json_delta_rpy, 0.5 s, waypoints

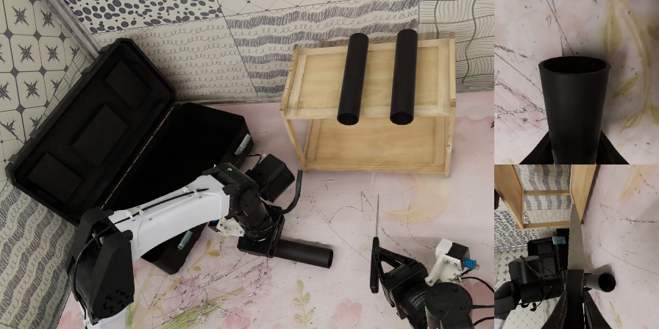R 290 -148 101, 76 61 -23, -19 -13 -97, 18. L 329 79 24, -3 0 -100, 99 -14 -2, 38. Camera 0 -205 866, 50 36 -79, 19 -93 -30

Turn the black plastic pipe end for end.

{"right": {"position": {"x": 0.1, "y": 0.0, "z": 0.2}, "grip": 0.00}, "left": {"position": {"x": 0.8, "y": 4.6, "z": 22.4}, "rotation": {"roll": 0.3, "pitch": -0.7, "yaw": 0.9}, "grip": 0.71}}
